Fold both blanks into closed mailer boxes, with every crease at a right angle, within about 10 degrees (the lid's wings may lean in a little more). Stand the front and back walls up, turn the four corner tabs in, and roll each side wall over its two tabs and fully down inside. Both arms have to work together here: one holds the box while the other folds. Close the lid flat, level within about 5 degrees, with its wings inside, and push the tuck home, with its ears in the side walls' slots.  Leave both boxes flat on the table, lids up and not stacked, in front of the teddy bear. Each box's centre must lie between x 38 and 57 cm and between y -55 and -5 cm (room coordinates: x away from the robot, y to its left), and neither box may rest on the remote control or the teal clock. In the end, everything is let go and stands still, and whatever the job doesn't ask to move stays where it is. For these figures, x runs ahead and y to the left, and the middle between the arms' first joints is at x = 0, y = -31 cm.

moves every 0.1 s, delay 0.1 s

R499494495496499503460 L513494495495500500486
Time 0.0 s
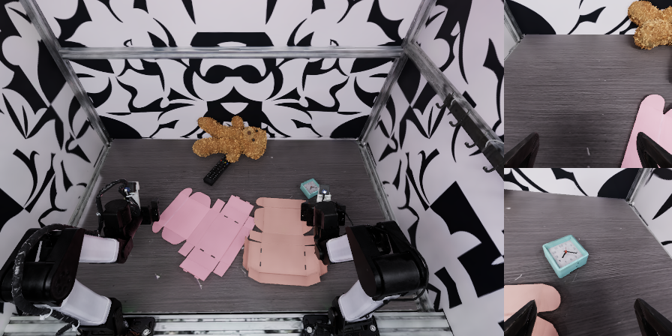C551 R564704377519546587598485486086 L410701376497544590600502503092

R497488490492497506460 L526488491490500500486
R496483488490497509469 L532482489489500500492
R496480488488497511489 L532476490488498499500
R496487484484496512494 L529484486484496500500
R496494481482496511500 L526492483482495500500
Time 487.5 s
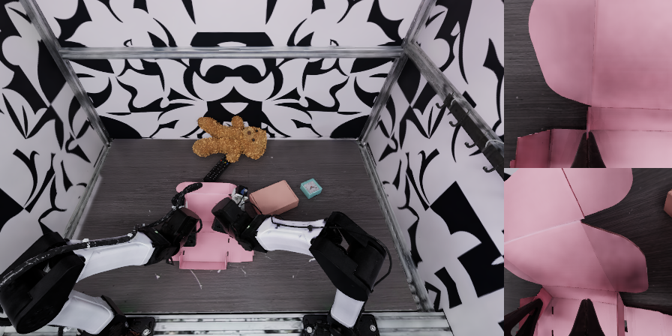C551 R478699360462570560587549498000 L448710354497578563600502501001

R478483510504500510500 L499502499
R480484509504500510500 L499502499
R480484509504500509500 L499502499
R480484509504500509500 L499502499
R481485508503500509500 L499502499
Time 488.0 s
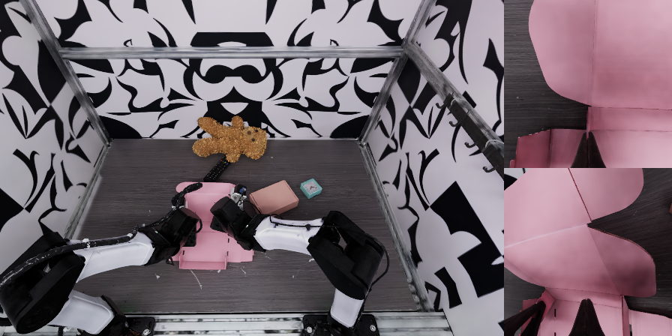C551 R477699360461569561587550498000 L448710354497578563600503501001

R481485508503500509500 L499502499
R481485508503500509500 L499502499
R481485508503500509500 L499502499
R481485508503500509500 L499502499
R483486507503500508500 L499502499
R488490504502499506500 L499502499
R493495501501499503500
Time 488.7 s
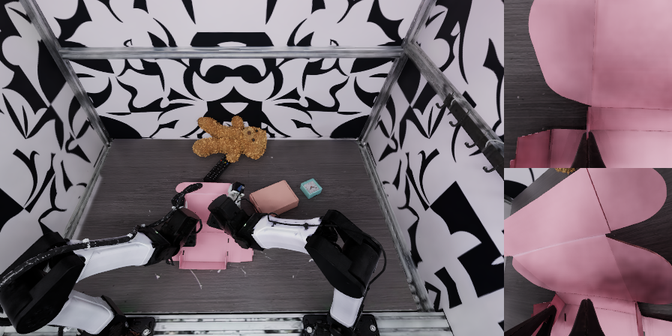C551 R474695362458565563583555499000 L447710354497578563600503501001

R496498500
R496498500
R496499500
R496499500
R497499500
R496499499
R496498500
R496498500
R497498500
R497499500
R497499499
R497499499
R496503514500501501500 L500502500
R496507528 L500503500
R496508530500502501500 L500503500
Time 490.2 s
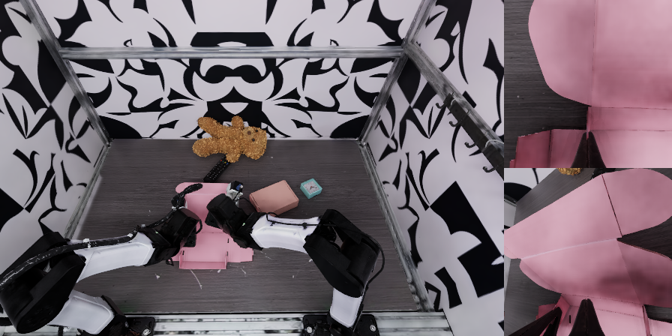C551 R471696365457565563583556499000 L447710354497578563600503501001

R500512530 L500503500
R501513527 L501504500
R499518525 L501503500
R500523524 L500502500
R500525519
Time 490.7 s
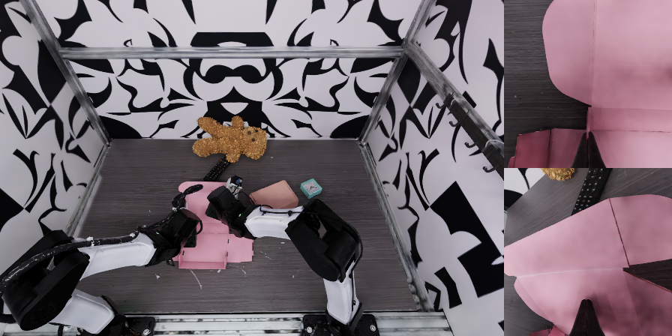C551 R472706375460566563583555495000 L447711354497578563600503502001

R498525516501497502500
R498522512502497502500
R498520508502498502500
R499511506502498502500
R501506504
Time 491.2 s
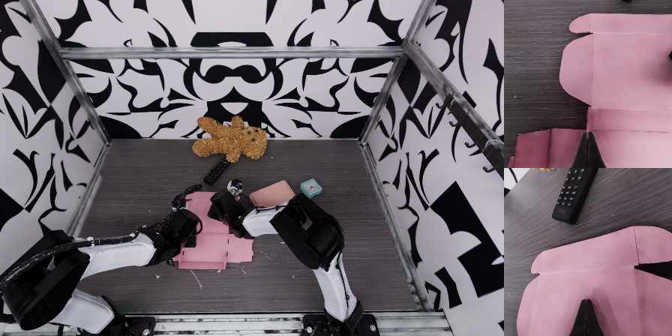C551 R471714378458565564582557497000 L447711354497578563600503502001

R502503502
R504503501
R505491495
R505477490
R506478490
